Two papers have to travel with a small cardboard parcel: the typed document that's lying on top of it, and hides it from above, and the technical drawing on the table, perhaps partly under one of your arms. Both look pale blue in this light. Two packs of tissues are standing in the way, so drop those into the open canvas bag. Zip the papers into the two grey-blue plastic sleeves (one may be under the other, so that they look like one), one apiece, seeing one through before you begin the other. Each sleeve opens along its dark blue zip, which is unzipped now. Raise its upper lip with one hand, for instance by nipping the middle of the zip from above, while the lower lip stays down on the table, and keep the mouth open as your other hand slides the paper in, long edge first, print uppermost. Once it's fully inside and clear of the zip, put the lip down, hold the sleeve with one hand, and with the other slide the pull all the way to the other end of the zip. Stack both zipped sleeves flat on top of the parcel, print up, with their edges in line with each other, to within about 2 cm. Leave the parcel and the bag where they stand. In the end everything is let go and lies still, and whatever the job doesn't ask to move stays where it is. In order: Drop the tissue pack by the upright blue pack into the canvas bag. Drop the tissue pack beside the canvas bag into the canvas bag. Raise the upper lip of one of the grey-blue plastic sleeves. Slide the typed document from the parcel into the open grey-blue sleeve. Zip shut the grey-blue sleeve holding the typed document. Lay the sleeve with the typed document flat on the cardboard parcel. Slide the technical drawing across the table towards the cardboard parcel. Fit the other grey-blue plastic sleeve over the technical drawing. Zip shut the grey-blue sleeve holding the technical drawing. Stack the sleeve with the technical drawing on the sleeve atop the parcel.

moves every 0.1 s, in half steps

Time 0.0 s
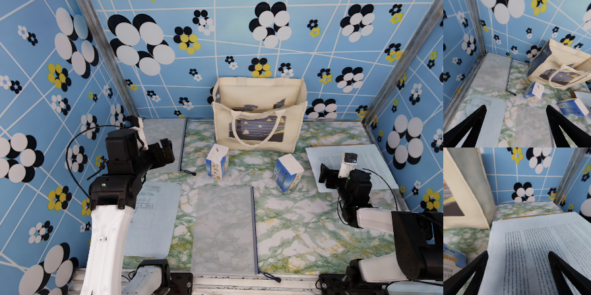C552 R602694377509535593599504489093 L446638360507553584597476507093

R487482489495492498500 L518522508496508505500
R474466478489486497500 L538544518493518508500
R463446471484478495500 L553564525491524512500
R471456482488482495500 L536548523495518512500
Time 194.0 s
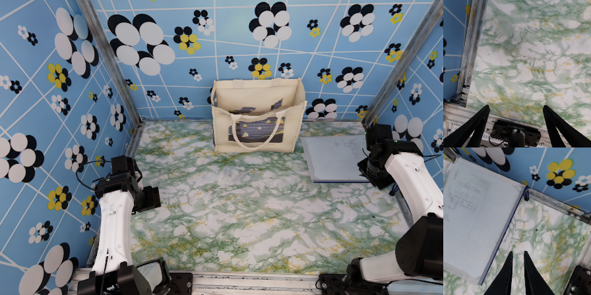C552 R625680353541589517537500407016 L428686335494597524596499527083

hold
hold
hold
hold
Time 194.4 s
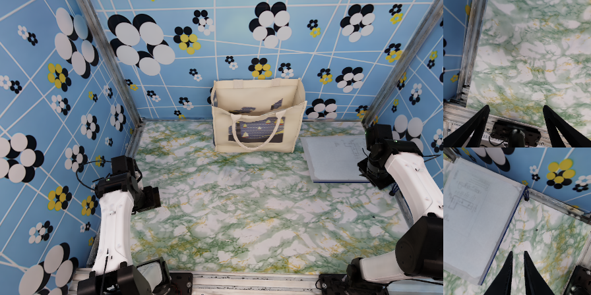C552 R625680353541589517537500407016 L428686335494597524596499527083

hold
hold
hold
hold
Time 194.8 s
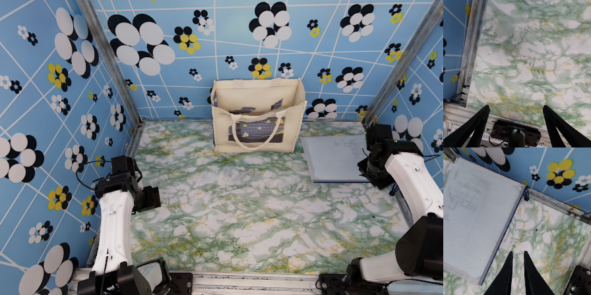C552 R625680353541589517537500407016 L428686335494597524596499527083

done
